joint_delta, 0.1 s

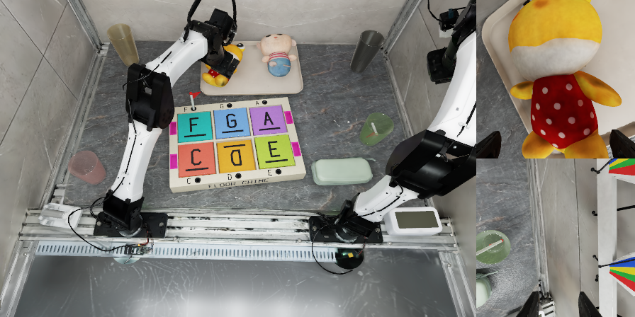R joints -25 89 109 -80 15 -30, 297 -491 328, 32 -45 -84, -7 -89 45, 34. L joints -26 141 132 -54 -11 7, 544 83 98, 47 -2 -88, -44 -88 -21, 91. Camera -197 -1 840, 45 1 -89, 2 -100 1

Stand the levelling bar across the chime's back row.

R394492563450492367499 L501501497505501504501
